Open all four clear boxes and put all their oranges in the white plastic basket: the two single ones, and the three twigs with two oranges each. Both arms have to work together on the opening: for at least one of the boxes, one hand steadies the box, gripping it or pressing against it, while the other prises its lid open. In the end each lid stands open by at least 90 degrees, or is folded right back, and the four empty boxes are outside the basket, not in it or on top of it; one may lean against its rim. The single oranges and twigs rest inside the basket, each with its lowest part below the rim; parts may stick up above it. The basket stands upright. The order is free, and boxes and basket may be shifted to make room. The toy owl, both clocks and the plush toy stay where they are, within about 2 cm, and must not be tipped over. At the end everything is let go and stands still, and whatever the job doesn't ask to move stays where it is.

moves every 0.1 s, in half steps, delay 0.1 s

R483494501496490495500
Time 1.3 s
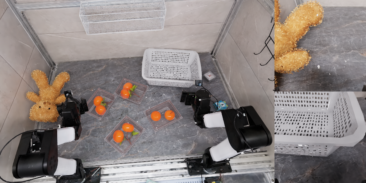C556 R572702386502540592600502497093 L408699368463540584593512535092

R467488501493480488500
R448476499490468482490
R429462499492458478490
R421464495490452475490
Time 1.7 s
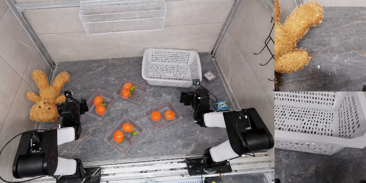C556 R568699386495544590600496507083 L408699368463540584593512535092

R421474489486450473494
R422484486483450473491
R421488485486448473494
R418488485487448475492
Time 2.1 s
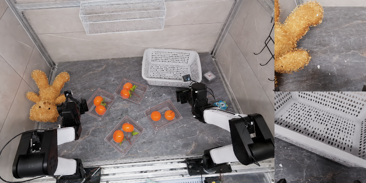C556 R558695386482549585595486528074 L408699368463540584593512535092

R416488486490446475494
R413486488491446476491
R411490490491446476494
R411500490489444478491
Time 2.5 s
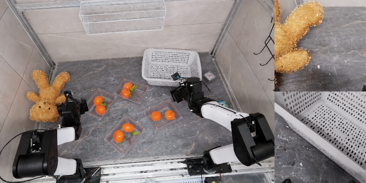C556 R544691385466556576581477554062 L408699368463540584593512535092

R412506487489444478494
R413506486491444479491 L511494504490506500495
R411502482494442479494 L521488506480512501495
R410502478495442481491 L533478512470520504491
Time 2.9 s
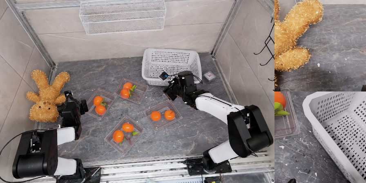C556 R533691385455562565565472571053 L408700368463543583593513534089

R410502475496442483494 L542466517465526505493
R412502471496442485491 L547480510457528504489
R412502468494440487494 L550496501448530503493
R412502466496440488491 L549506494444532502490
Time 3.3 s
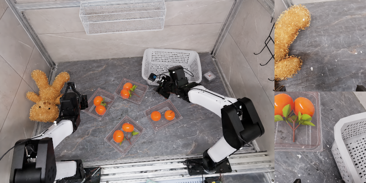C556 R520690384445566551541468585042 L413693372471553580596519522077

R413502460497440490494 L548506492444532502493
R414504452497440490491 L547510495444532502489
R414504449495440491493 L550518495443534500492
R417502446496438493490 L550522495445534499489
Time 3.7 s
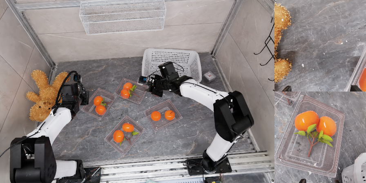C556 R505688380436569533511466593029 L420691375483572567597523501061

R419502445496438495494 L550520495446534497493
R424504438496438495491 L549516494448534496490
R424504433496438498494 L552514491447534495493
R426504429494438499490 L551510484448534493489
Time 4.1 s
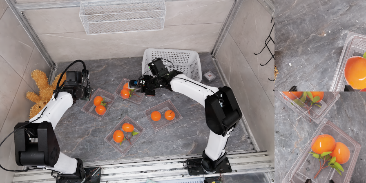C556 R493687375431570515484464592018 L426692379492586551596519482048

R431502428496440501493 L550510479450534492492
R452504441493456501500 L537510472461526493500
R460504442493460501500 L534508469462522492492
R466506445491464502500 L532506469465520492492
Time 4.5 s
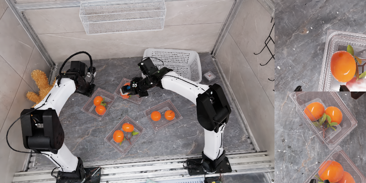C556 R484686370429570501465463586011 L431692379500593536594513468039

R464504449493464504500 L532500476468520493500
R467506450491468502500 L531502478472518494500
R475506453491472502489 L525502474475516495495
R479504458491476502489 L522502477479512494495
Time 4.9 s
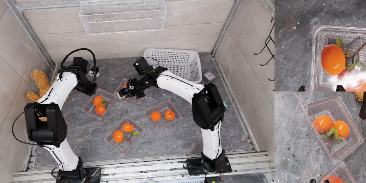C556 R479686365428569491453462579001 L435692378504597523591506459031

R481504461491478502500 L519500479482510494500
R481504464491480502500 L519498482482510494500
R482506466491482502500 L519498485482510494500
R484506464490482500500 L520498486485510494500
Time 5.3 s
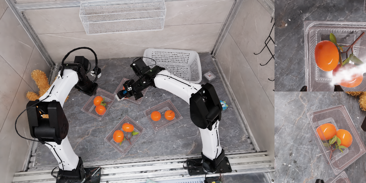C556 R477685362428568486448461576000 L436692377507598517590502456029

R486506467490484500500 L516500485486508496500
R488506473490488500500 L516500485489506496500
R493506475490490500500 L513498487492506496500
R495508478490492500500 L511498491492504496500
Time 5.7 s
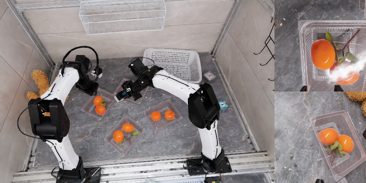C556 R476685361429568483445460574000 L437692376507599514589500454029

R496508480490492500500 L509498492493504495500
R495508481492494499500 L509498492495504497500
R496506483492494499500 L508500491495504497500
R497502487494496499500 L505500493
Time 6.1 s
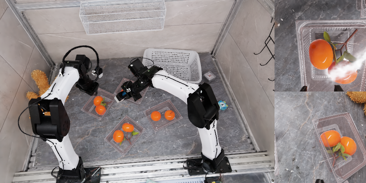C556 R475686360429568480444462573000 L438692376509599513588498453029

R499498493 L503500497
hold
hold
hold
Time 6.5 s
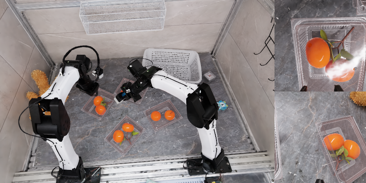C556 R475686358430567478442464573000 L438692375510599511588496452029

hold
L509500524
L515500544
L529502567
L533508572
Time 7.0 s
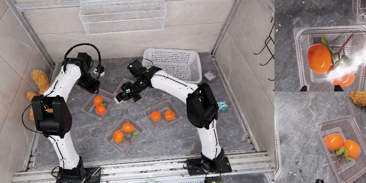C556 R475686358430567478442464573000 L440692380510599511587497451029

L523508543
L522512539497492500500
L524514542496492501500
L531530554498492501500
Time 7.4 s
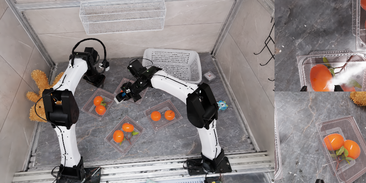C556 R475686358430567478442464573000 L446693391510599512587497450029

L535550552498494501500
L519574523494494502500
L504582515497492503500
L494572508501492502500
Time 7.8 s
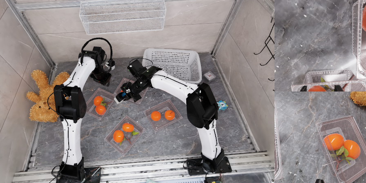C556 R475686358430567478442464573000 L451701397510599510586496450029

L492566506504492502500
L493540511506494501500
L493516514507494502500
L488502502507494502500
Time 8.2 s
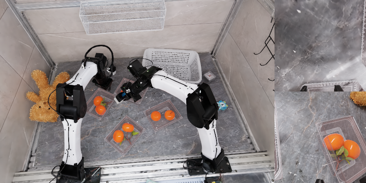C556 R475686358430567478442464573000 L451710396510599508587495450029

L483504485504494502500
L485502466501494502518
L490484459507494502518
L494466458511494501526
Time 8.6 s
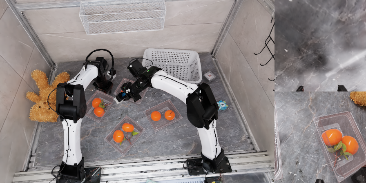C556 R475686358430567478442464573000 L450716392510599505587494451041

L496462460514494501517
L491466458513496500514
L482476453511496501506
L471482446510494502500
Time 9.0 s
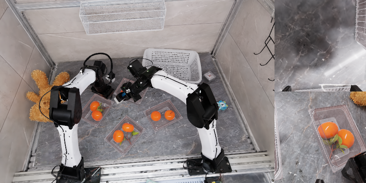C556 R475686358430567478442464573000 L450713383510599507587494451066

L464482447510494502500
L472480469510496502500
L475480492510496502500
L481484505510496502500
